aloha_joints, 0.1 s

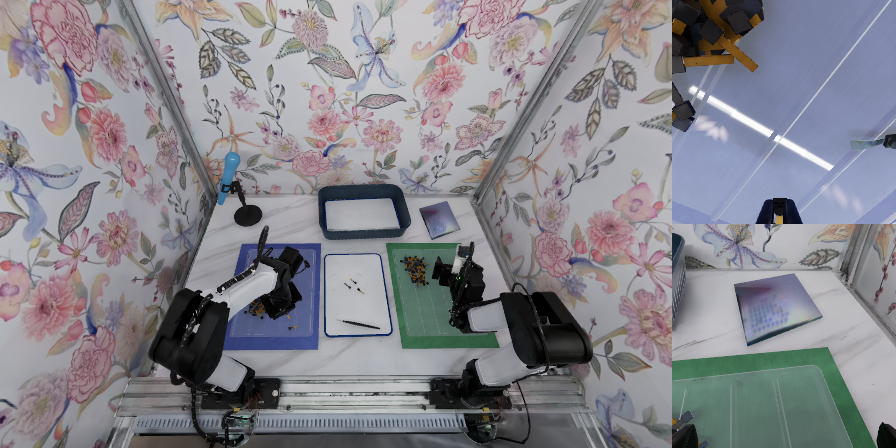R joints 2 89 14 57 14 -1, 364 -334 89, 93 -21 -30, -20 -98 9, 94. L joints -24 87 49 -53 1 -57, 216 209 41, 1 -1 -100, 56 -83 1, 6. Camera -138 65 873, 64 -1 -76, 0 -100 1
[-0.427, 1.512, 0.863, -0.919, 0.013, -1.003, 0.06, 0.031, 1.551, 0.246, 0.992, 0.248, -0.021, 1.00]

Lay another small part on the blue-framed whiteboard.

[-0.498, 1.550, 0.989, -1.018, 0.016, -1.118, 0.02, 0.031, 1.551, 0.246, 0.992, 0.248, -0.021, 1.00]
